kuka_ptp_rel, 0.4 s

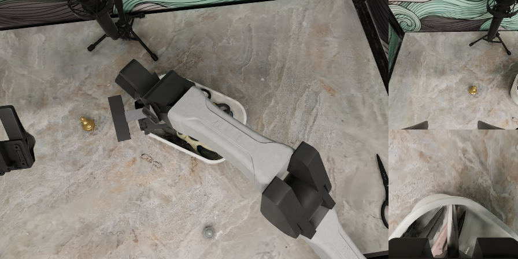R joints 42 144 131 -60 7 -56, 436 7 37, 30 11 -95, 94 10 32, 14. L joints -1 72 70 -40 -1 0, 336 302 215, 74 1 -67, 0 -100 -1, 74. Camera 139 6 735, 33 -5 -94, -14 -99 0

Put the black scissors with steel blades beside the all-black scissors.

R: PTP_REL {A1 -0.03, A2 -2.65, A3 4.50, A4 -3.68, A5 -0.15, A6 -0.76}
R: GRIP(0.0)
